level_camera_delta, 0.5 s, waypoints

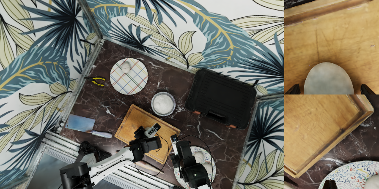R 191 798 -198, -3 100 8, 94 1 34, 0. L 34 868 -107, 24 94 24, 71 0 -70, 79. Camera 909, 0 99 15, 100 0 0

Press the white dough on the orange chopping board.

R500499501500500499500 L480440510499500500501
